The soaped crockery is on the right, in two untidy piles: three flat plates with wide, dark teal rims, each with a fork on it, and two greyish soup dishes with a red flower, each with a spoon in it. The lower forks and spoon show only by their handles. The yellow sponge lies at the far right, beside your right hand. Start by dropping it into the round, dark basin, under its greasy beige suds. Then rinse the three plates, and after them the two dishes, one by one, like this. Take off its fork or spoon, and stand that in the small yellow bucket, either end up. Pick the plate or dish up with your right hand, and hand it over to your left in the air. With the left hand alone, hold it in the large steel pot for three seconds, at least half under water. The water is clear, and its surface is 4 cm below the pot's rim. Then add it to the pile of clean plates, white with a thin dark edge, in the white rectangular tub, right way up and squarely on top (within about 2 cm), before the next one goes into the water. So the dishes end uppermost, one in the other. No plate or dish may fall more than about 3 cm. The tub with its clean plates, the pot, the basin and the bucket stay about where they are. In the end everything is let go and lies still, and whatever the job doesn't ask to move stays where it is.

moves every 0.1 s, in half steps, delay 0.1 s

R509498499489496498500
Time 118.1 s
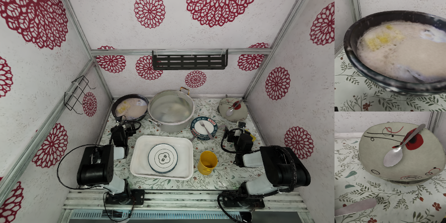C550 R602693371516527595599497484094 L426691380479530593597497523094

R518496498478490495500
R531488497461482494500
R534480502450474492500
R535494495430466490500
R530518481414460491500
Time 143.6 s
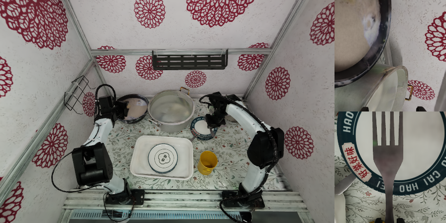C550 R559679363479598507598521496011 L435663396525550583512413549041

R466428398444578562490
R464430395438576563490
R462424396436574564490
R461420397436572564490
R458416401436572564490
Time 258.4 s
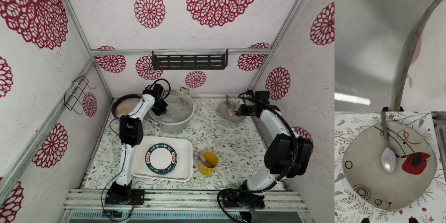C550 R616677397505577564600499493034 L492693403530593521575463554005

R503580631488486500500
R500580626488486500500
R491582620487484501500
R487586613482484502500
R482592587482486502496
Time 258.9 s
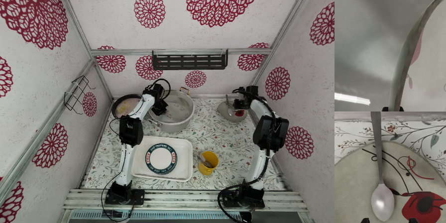C550 R621694425502579561600498500034 L492693403531593521575463554005

R479600556483488504500
R477594517483492504500
R478576507486494504500
R480550506492496503500
R480534510
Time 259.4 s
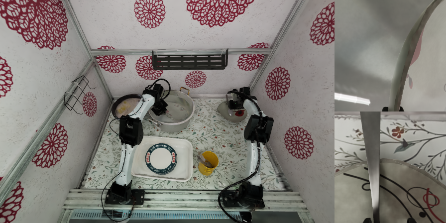C550 R621709433499583556600499503030 L492693403531593521575463554005

R480530506496496500500
R480528506
R481528503494496502500
R481528503494496502500
R481528500494496502500
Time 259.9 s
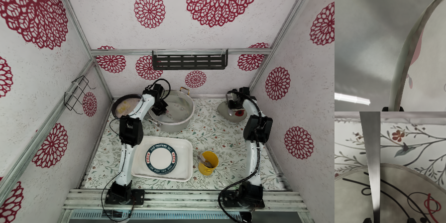C550 R620709434499582557600499503030 L492693403531593521575463554005

R480528498494496502500
R482528495492498503500
R484528494492498503500
R486526492492498503500
R488526489492498503500
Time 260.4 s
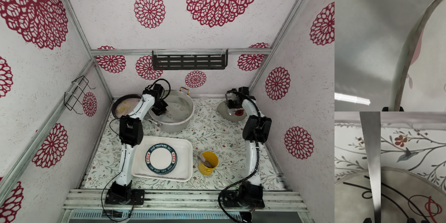C550 R619709435499582558600498504030 L492693403531593521575463554005

R491526487492500503500
R491526487492500503500
R491526487492500503500
R491526487492500503500
R493526485492500503500
R493526485492500503500
